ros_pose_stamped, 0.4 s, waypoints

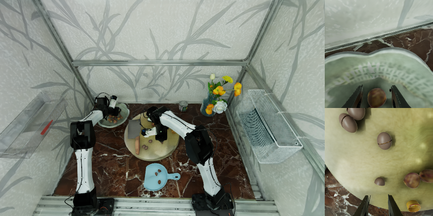R 328 -56 106, 0 0 -100, 100 -5 0, 30. L 640 287 46, 69 -28 -67, -36 -93 2, 41. Camera -112 -62 888, 67 -1 -75, -3 -100 -2
right_pose: {position: {x: 0.3283, y: -0.0561, z: 0.1060}, orientation: {x: -0.724, y: -0.690, z: 0.000, w: 0.003}}
right_gripper: {position: 0.0302}
left_pose: {position: {x: 0.6403, y: 0.2870, z: 0.0459}, orientation: {x: 0.898, y: -0.166, z: 0.398, w: 0.082}}
left_gripper: {position: 0.0413}

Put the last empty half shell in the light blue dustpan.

right_pose: {position: {x: 0.3287, y: -0.0584, z: 0.0942}, orientation: {x: -0.728, y: -0.686, z: 0.008, w: 0.001}}
right_gripper: {position: 0.0294}
left_pose: {position: {x: 0.6403, y: 0.2871, z: 0.0458}, orientation: {x: 0.898, y: -0.167, z: 0.398, w: 0.081}}
left_gripper: {position: 0.0406}
